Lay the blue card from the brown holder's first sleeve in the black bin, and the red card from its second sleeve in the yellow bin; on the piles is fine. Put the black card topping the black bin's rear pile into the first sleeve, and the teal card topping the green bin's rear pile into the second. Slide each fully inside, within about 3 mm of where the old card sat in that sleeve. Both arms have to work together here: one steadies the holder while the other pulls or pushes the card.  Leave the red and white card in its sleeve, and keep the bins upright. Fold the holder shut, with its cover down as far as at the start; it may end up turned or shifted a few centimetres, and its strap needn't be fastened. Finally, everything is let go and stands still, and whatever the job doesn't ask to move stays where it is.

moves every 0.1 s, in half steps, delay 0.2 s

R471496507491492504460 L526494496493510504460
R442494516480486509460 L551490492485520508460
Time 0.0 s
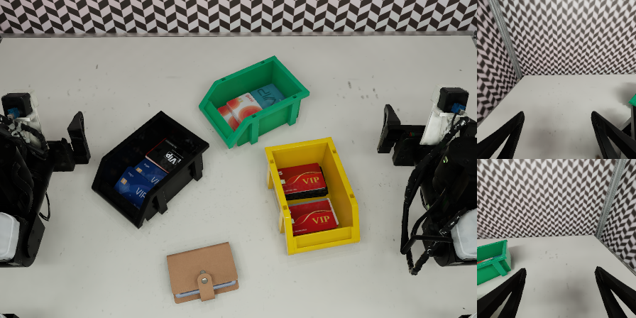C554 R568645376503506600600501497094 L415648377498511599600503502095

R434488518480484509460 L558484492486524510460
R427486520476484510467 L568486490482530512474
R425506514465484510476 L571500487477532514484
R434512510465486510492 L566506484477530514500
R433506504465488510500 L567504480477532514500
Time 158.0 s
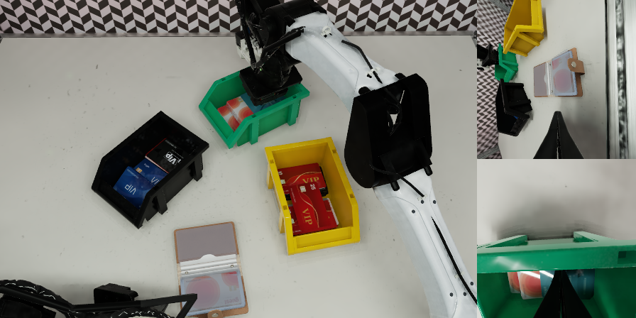C554 R505673406487596523588501547000 L466666302549565558503565424000

R509456502506502501540
R508458508510502500540
R512460514512502499525
R514466515512502497517
R513472519511504495505
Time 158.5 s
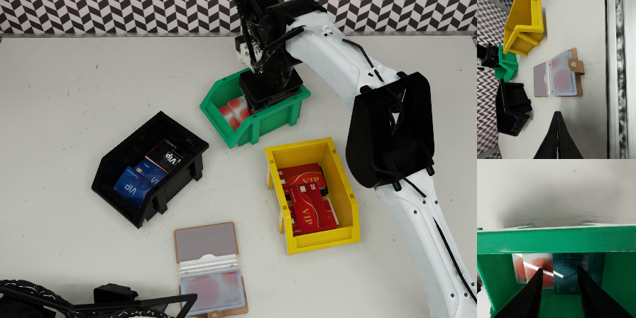C554 R505673403486597519588503548052 L466666302549565558503565424000

R513478519509504496500
R513482519509502494500
R511482522509502496500
R509484527512502497500
R509486527512502497500
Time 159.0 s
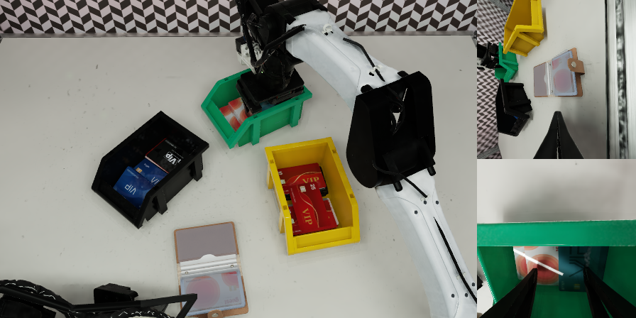C554 R505672401487598517588503548062 L466666302549565558503565424000

R509486527514502497500
R509486527514502497500
R509486527512502497500
R508486525512502497500
R506486523510502498500
R504492516508502498500
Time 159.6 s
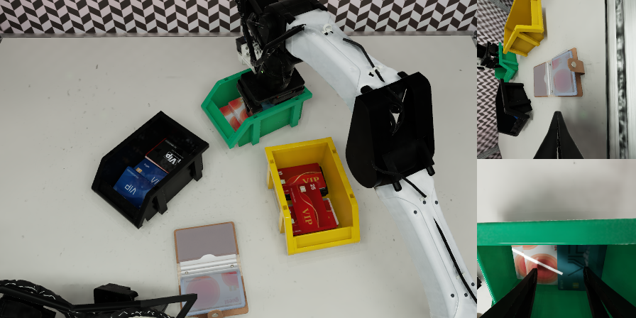C554 R506672402488598518588502548062 L466666302549565558503565424000

R501494512
R501498506
hold
hold
hold
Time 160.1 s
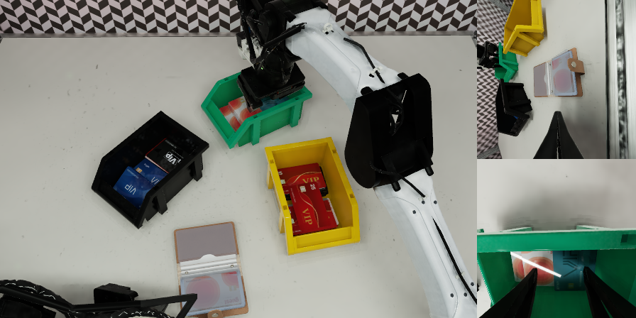C554 R506671404490597521588499547062 L466666302549565558503565424000

R498500500501500504500
R498502500501500506500
R498506499499500506500
R500492498500500510500
R498492500502500508500
R500498498500500508500
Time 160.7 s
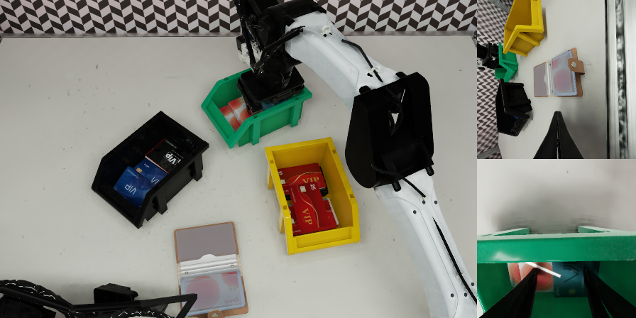C554 R506673404490597521588499547062 L466666302549565558503565424000

R500502498
R499508496
R499506496
R499506494
R501506494
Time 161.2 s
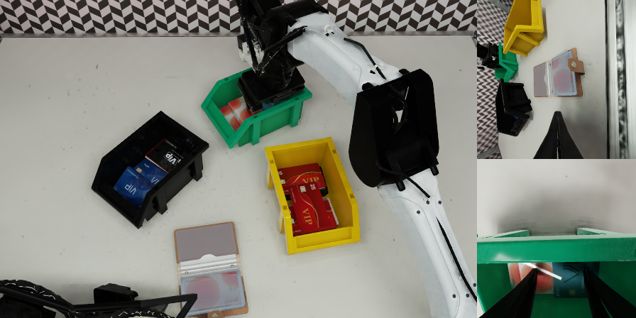C554 R506673405488597523588500547062 L466666302549565558503565424000

R500506492
R500506492
R500506492
R500506492
R500506492
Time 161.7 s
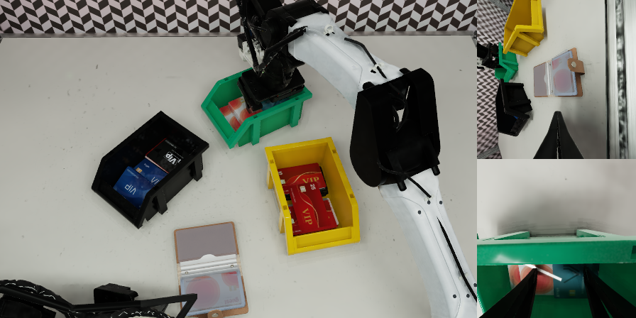C554 R506673405487596524588500547062 L466666302549565558503565424000

R500508492
R500508492
R493508489
R487508489
R483508488
R481506488
R483506490
R477508489
R472508488
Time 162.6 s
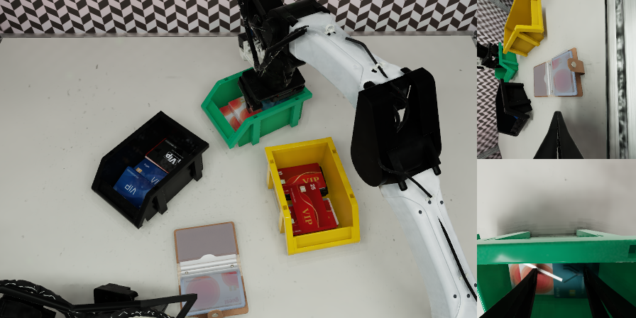C554 R506673405486596523589501546062 L466666302549565558503565424000

R472508488
R478508487
R485508487
R487508491
R489510490
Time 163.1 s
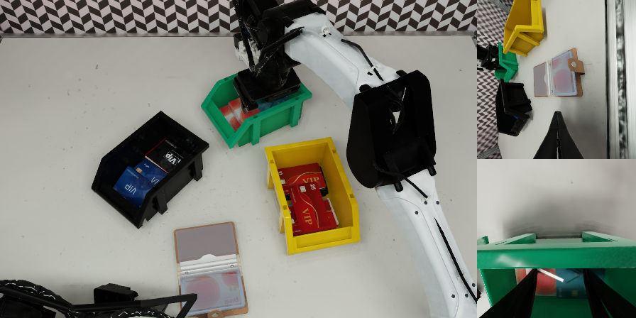C554 R504673405486596523588502547062 L466666302549565558503565424000

R489508490
R489508490
R492508492
R497508495
R501508496
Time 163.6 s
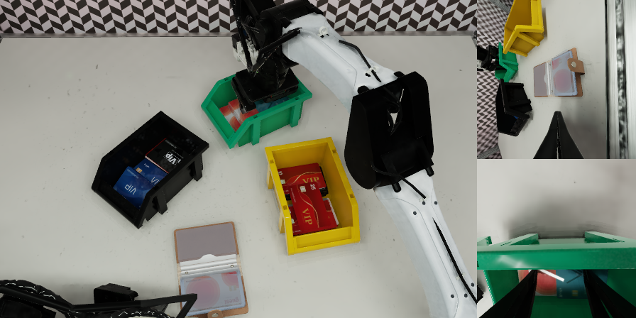C554 R503673404485596523589502546062 L466666302549565558503565424000

R501508498
R501506498
R501506498
R501506498
R501506498
R502506500
R501506498
R501506498
R502506500
R501506498
R501506498
R501506498
R501506498
R501506498
R502492500502500500500
R500480500504500501500
R500466502507500502500
R499454502507500504500
R499454504507500504500
R499454504507500504500
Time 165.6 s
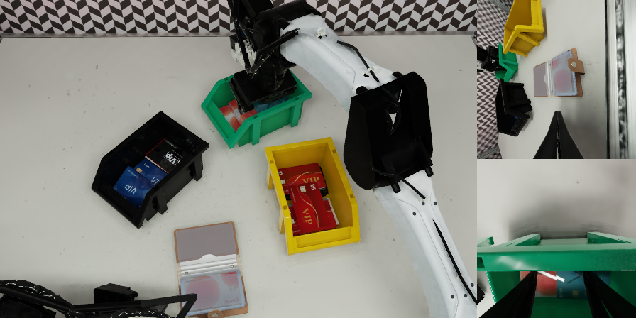C554 R502673404485596523588502547062 L466666302549565558503565424000

R499454504507500504500
R499454504507500504500
R499454504507500504500
R499454504507500504500
R499454504507500504500
R499454504507500504500
R498440507510500506500
R498426507514500507500
R498428507514500507500
R498428507512500507500
R498428509512500507500
R496428509514500507500
R496428509514500507500
R496428509514500507500
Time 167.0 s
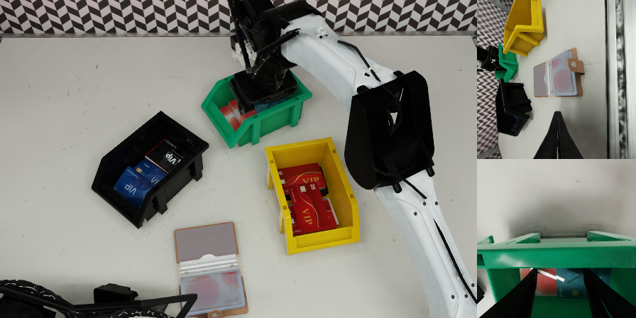C554 R502673404486596523588502547062 L466666302549565558503565424000

R496432509512498507500
R495438512514498507500
R497456511511498503500
R496476509507500502500
R498496509
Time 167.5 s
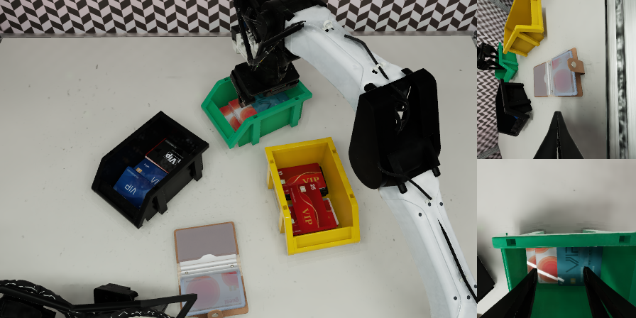C554 R502666403484595526588503547062 L466666302549565558503565424000

R499508504
R500512502
R502514501
R502514501
R502514501
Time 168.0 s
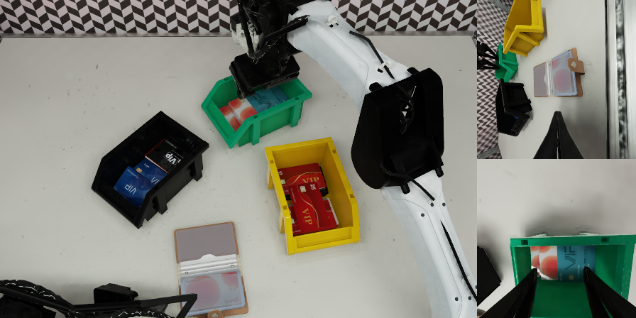C554 R502662404482594529588503547062 L466666302549565558503565424000

R500514502
R500512500
R500512500
R502516500
R502514500
R502512500
R500506500
hold
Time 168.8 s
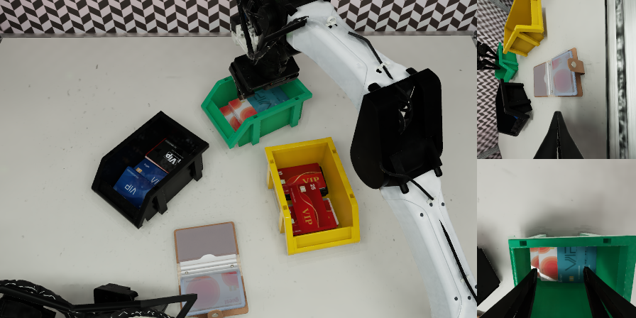C554 R502663405482594528588503547062 L466666302549565558503565424000

hold
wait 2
R511506502497498497500
R524514505496498493500
R532520505493498489500
R535524500491498488500
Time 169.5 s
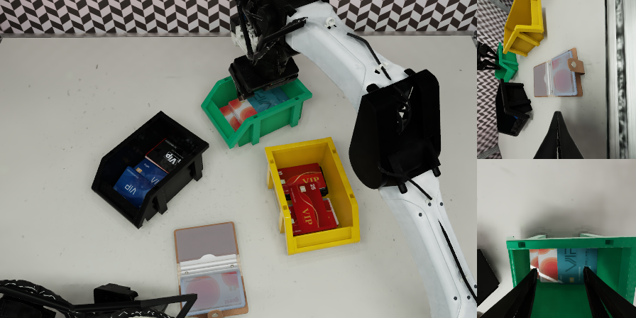C554 R501664405483594528588502547062 L466666302549565558503565424000

R537520501493498489500
R532518496494500491500
R523516494494500491500
R517520492492500494500
R515524492492498494500
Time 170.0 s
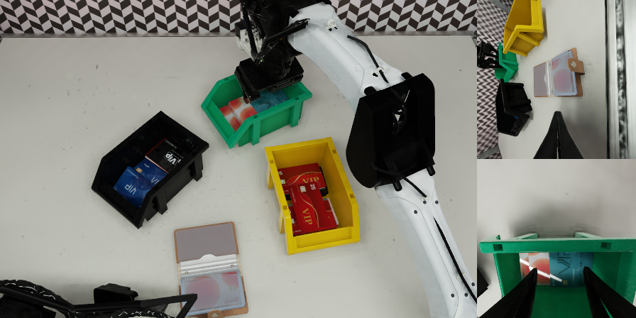C554 R505667406486596525588501548062 L466666302549565558503565424000

R513524495492498494500
R513520495494498493500
R512514497497500495500
R513508495
R513506495
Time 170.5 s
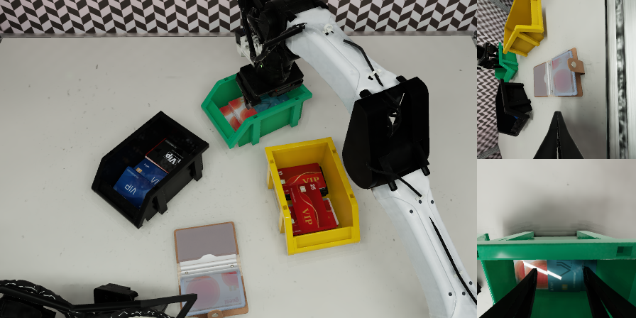C554 R505671405487597522588501548062 L466666302549565558503565424000

R513506495
R512502497
R510498500
R508496500
R506494501
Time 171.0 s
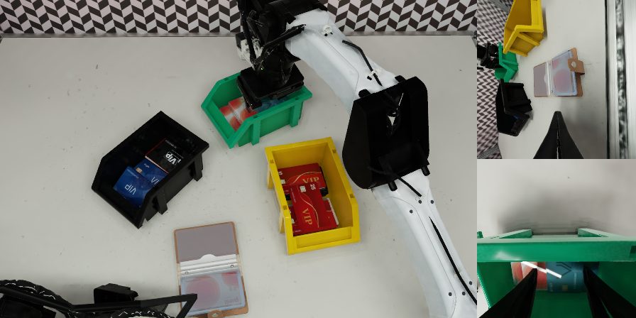C554 R506672405488597520588500548062 L466666302549565558503565424000

R505490503
R502488501
R500490502
R498490500
R498488500
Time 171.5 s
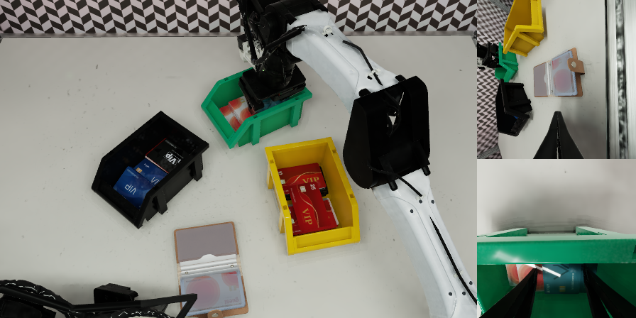C554 R507673404490598520588499548062 L466666302549565558503565424000

R499488502
R499488502
R499488502
R499488502
R499488502
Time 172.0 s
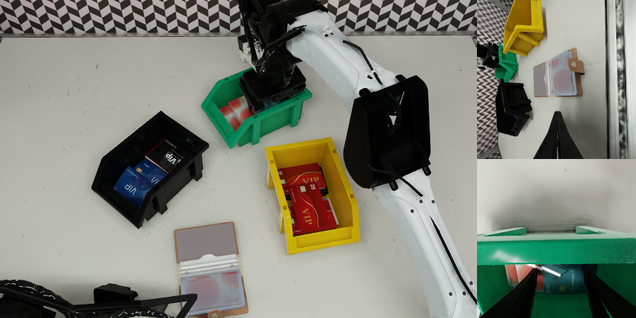C554 R507673404490598520588499548062 L466666302549565558503565424000

R499488502
R498490500
R498494500
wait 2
R500506498
R500506498
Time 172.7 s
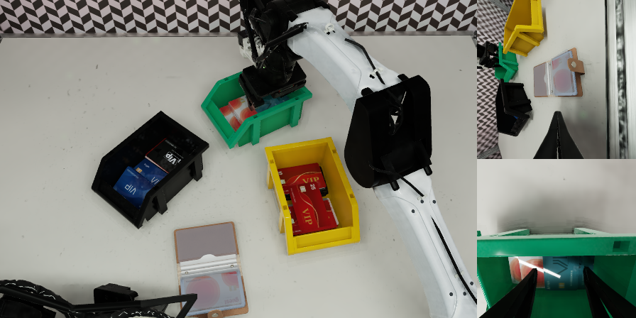C554 R507671405489597521588499548062 L466666302549565558503565424000

R500506498
R500508498
R500510498
R501512498
R502516500
R502520500
R500520502
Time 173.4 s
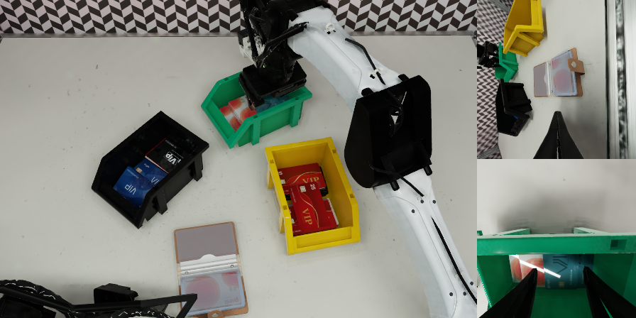C554 R507671405489597521588499548062 L466666302549565558503565424000

R500520502
R501518504
R500514502
R501508504
R501508504
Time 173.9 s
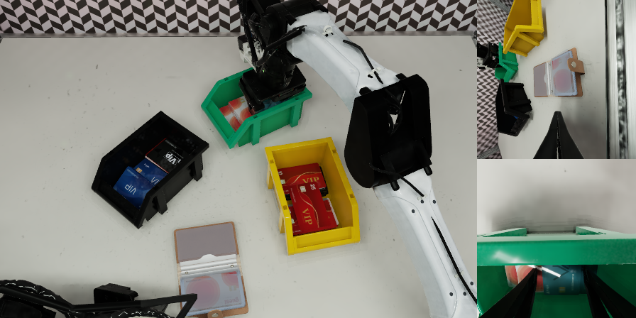C554 R507673404490597520588499548062 L466666302549565558503565424000

R500508502
R500508502
R500508502
R500508502
R502508500
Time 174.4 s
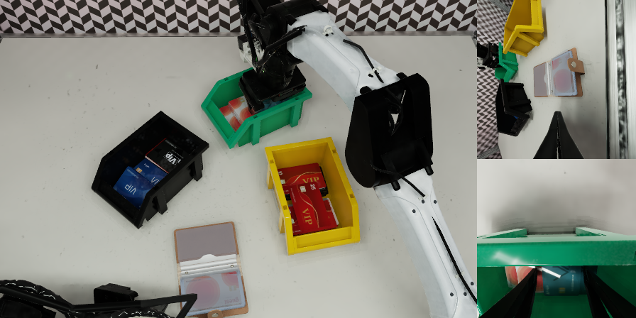C554 R507673405489597521588499548062 L466666302549565558503565424000

R502508500
R502508500
R502508500
R502508500
R502508500
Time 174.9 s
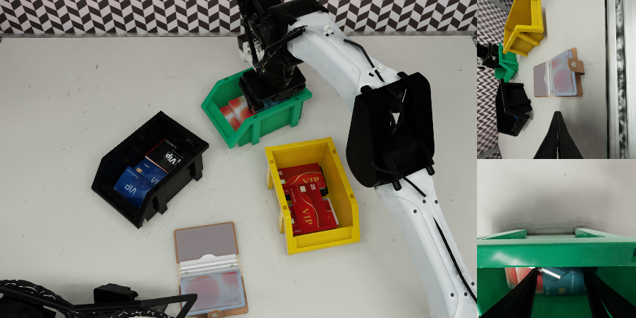C554 R507673405489597522588499548062 L466666302549565558503565424000

R502506500
R502506500
R502506500
R501506498
R500506498
R500506498
R500506498
R500506498
R500506498
R500506498
R500506498
R500506498
R500508498
R500508498
R500508498498500500487
R500508498498500500487
R500508498498500500492
R497508497
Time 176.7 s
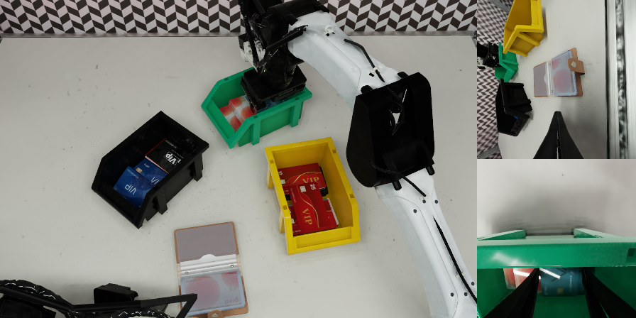C554 R508673405490597522588499548055 L466666302549565558503565424000

R497508497
R499508496
R499508496498500500507
R499508496
R499506496
R500506498
R500508498
R500506498
R499506496
R499506496
R499506496
R500506498
R499508496
R500506498
R498492499500500502500
R498478500503500503500
R496462501507500504500
R497448503509500504500
R495434505512500505500
R498420507514500507500
R498422507514500507500
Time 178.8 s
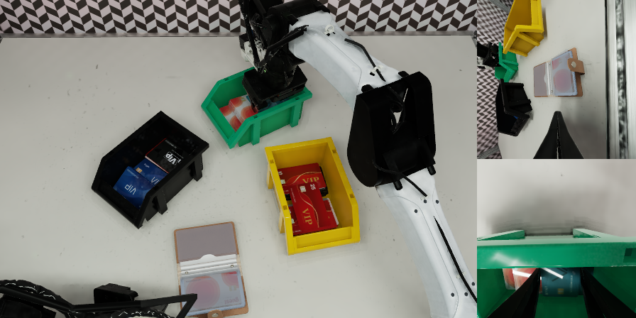C554 R508673405489597522588499548053 L466666302549565558503565424000

R496422507514500507500
R496422507514500507500
R498422507514500507500
R498422507514500507500
R496422507514500507500
R495426505514500507500
R498438507512500505500
R499460506507500504500
R499488504
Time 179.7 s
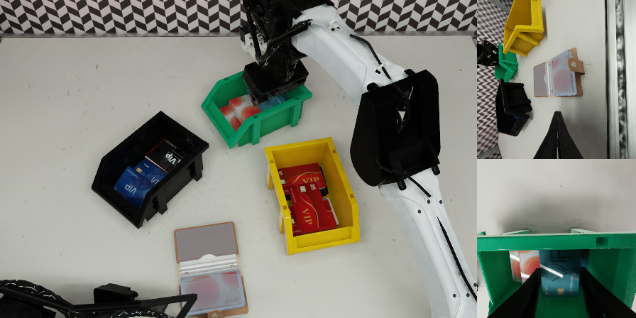C554 R508667406488596525588499548053 L466666302549565558503565424000

R498506500
R498510500
R499510502
R500510502
R500510502
R500514500
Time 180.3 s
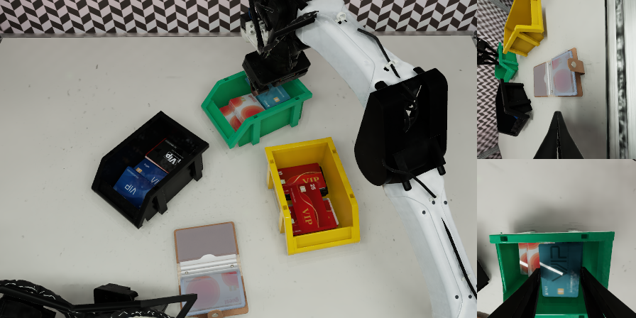C554 R507662406486595528588499548053 L466666302549565558503565424000

R500514500
R500514500
R500514500
R500514500
R500510500
R500506500
hold
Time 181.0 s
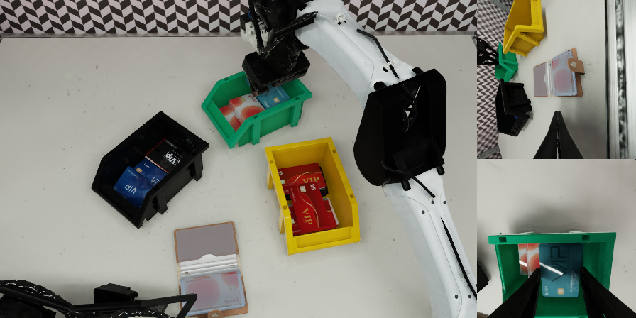C554 R507663406486595528588499548053 L466666302549565558503565424000

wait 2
R499476502504500501500
R499452502509500504500
R499428502514500507500
R500410502518500508500
R490398476516490506500
R480392451514482505500
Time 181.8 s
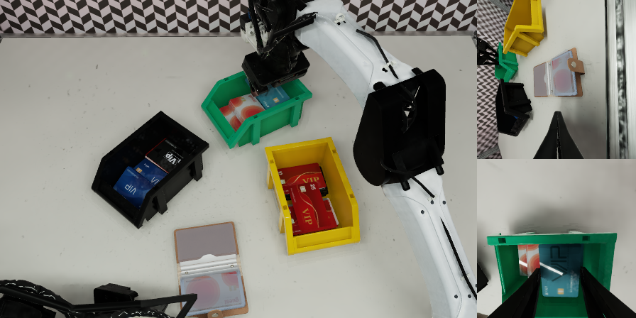C554 R507663406486595528588499548053 L466666302549565558503565424000

R481410455511482503500
R469428442509474502500
R464446428506468501500
R472458437504474501500
R467452434507470502500
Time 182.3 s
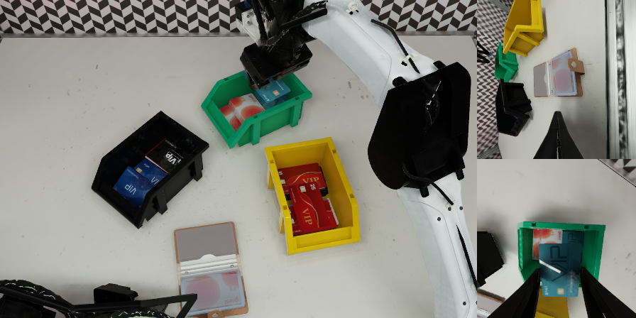C554 R505653399483594529583498555053 L466666302549565558503565424000

R463450433509466504500
R470454437509470502500
R465454432509468504500
R464456428509464504500
R472462435507470502500
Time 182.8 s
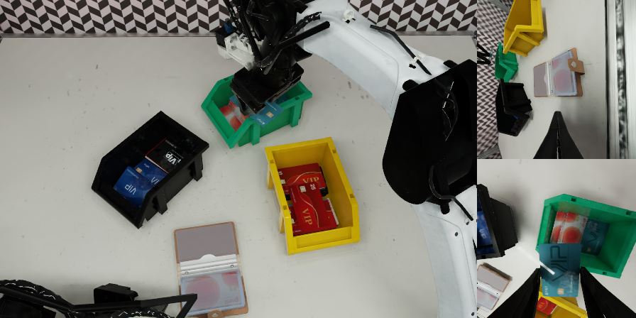C554 R500652386480595523572498570053 L466666302549565558503565424000

R467460432507468502500
R466460426507466502500
R473464432505470503500
R472466427505466503500
R473470422503464503500
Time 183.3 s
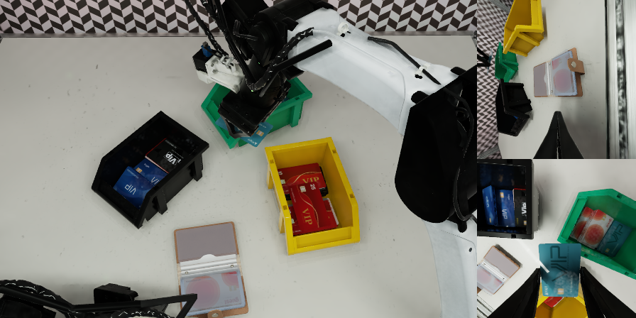C554 R494651373478596518557498582053 L466666302549565558503565424000

R480474433503470503500
R476480428503466503500
R475486424502464501500
R482484434503470503500
R479486429503466503500
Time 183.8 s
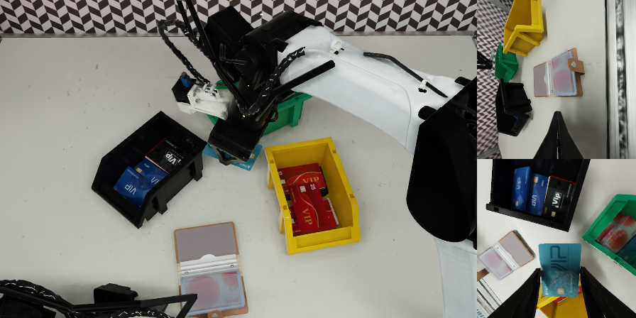C554 R490652360476596512539499592053 L466666302549565558503565424000

R478486425503464503500
R483484438503470503500
R479486431503468503500
R480490427503464503500
R487486437503470503500
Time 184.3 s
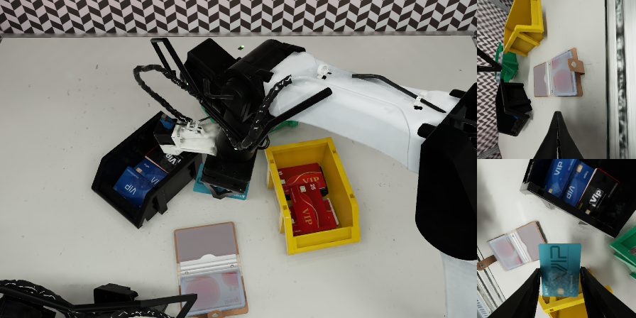C554 R486655347477597505520500598053 L466666302549565558503565424000

R484492432501468504500
R483500430501468504500
R490498443501476504500
R489508439501476504500
R491510445501478506500
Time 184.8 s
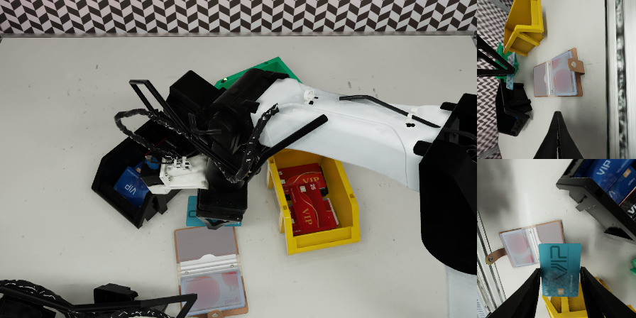C554 R482660335479598499501501600053 L466666302549565558503565424000

R493506452501482506500
R490506457502484508500
R490504465502488508500
R492504467502488508500
R493498471502490508500
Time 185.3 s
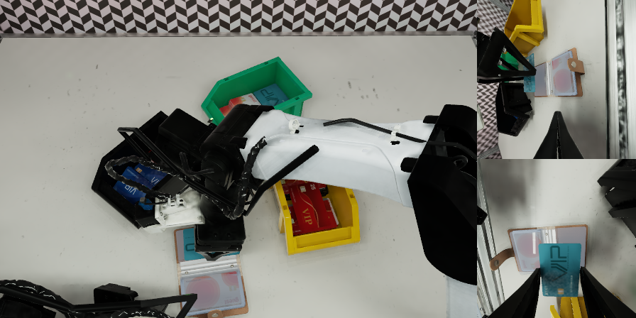C554 R481667326480598496490502599053 L466666302549565558503565424000

R494498477502492508500
R496496483502494508500
R494494485502496508500
R494496485501496506500
R496496484501496506500
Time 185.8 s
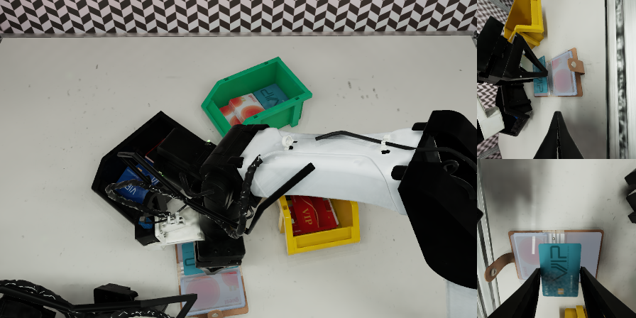C554 R481671323480598495486502599053 L466666302549565558503565424000

R498500484
R501498485
R501494487
R499490488
R501490487
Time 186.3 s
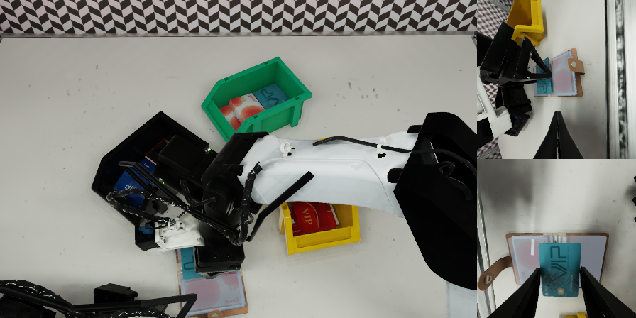C554 R480673322479598496485501599053 L466666302549565558503565424000

R503490487
R503490487
R503488487
R500486492
R500486498
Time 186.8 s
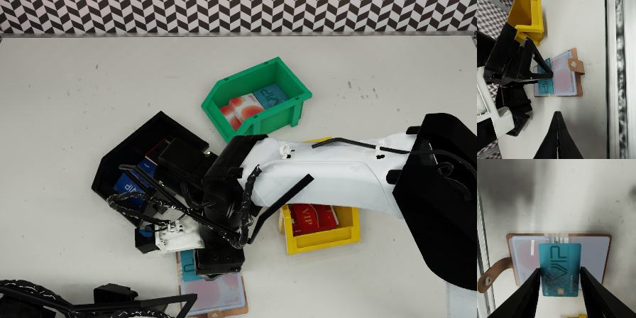C554 R480674321479598495485501599053 L466666302549565558503565424000

R500492500
hold
hold
hold
R502508501
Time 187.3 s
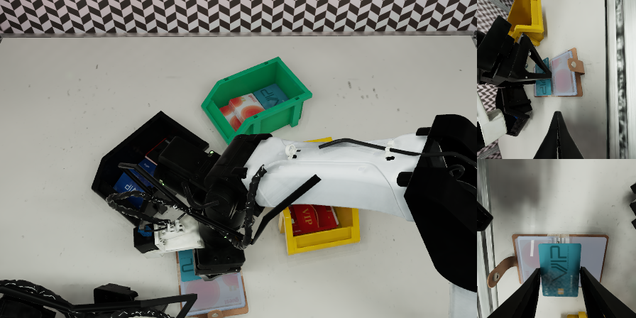C554 R480672321477597496484501599053 L466666302549565558503565424000

R502514501500502498500
R502514501
R502516501
R500520502500504500500
R500520502
R499518504
R497516505
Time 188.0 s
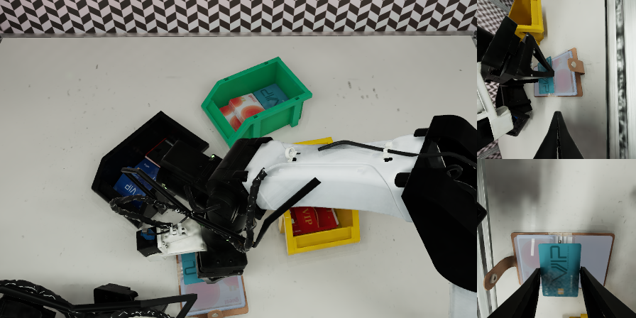C554 R481674320477597495484501599053 L466666302549565558503565424000

R497516505
R499520504
R499518502
R500516502
R500516502
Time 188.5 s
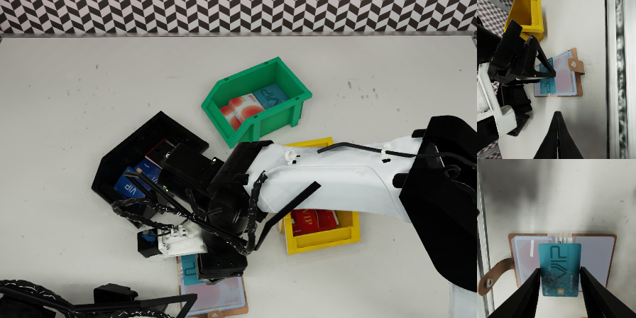C554 R480675320476597496484500599053 L466666302549565558503565424000

R500516502
R500516502
R502516501
R502514501
R504512501
R502506501
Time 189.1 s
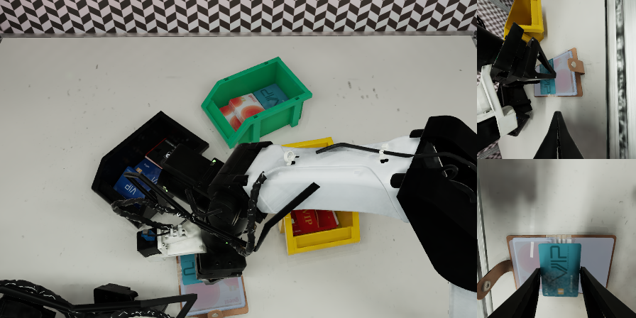C554 R480675321476597496485500599053 L466666302549565558503565424000

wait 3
R501502504
R499502506
R499502504
hold
R499498502502498500514
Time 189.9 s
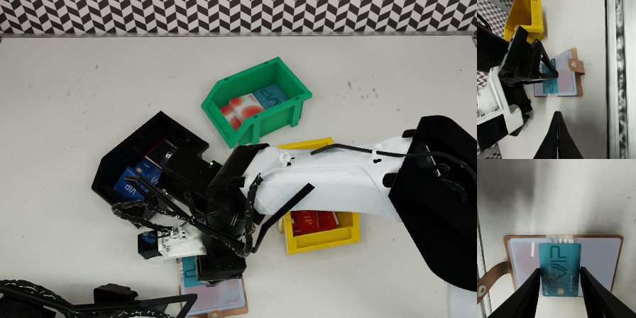C554 R480677320477597495486502599053 L466666302549565558503565424000

R499498502502498500514
R499498502500500500509
R499498504
R497498503
R497496503
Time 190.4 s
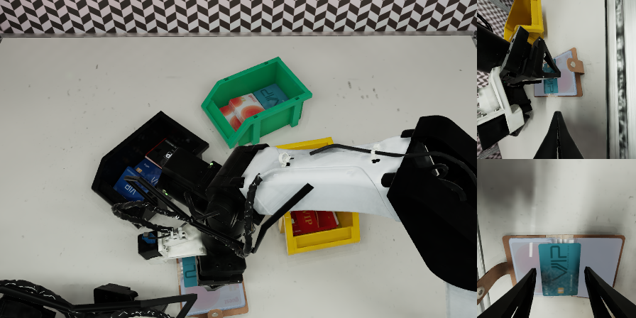C554 R480677320478597495486502599066 L466666302549565558503565424000

R497496503
R497496503
R499498502
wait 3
R499480502502502501529
R500460502500504500529
R502460501500520498515
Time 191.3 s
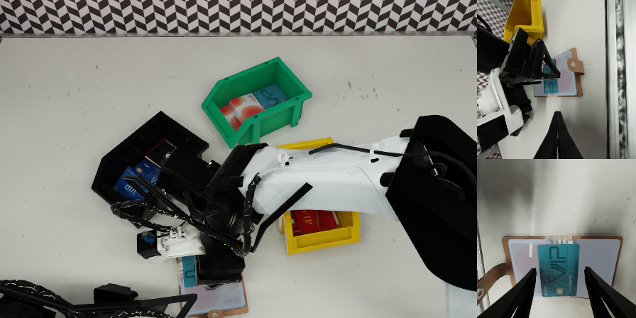C554 R480677321477597495486501599072 L466666302549565558503565424000

R506464501499534496500
R512472499497548495500
R513470501497554495500
R509464502499558496500
R504460501499558496500
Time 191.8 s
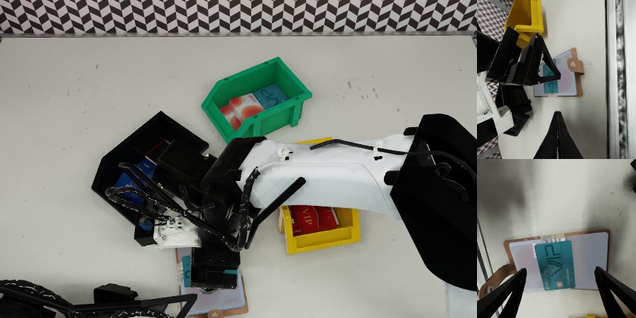C554 R480674322480598497501503600093 L466666302549565558503565424000

R504464499499560496500
R503468497500560498500
R503476497499560496500 L509506504
R503480497499560496500 L518510508
R500480498499558496500 L527516508
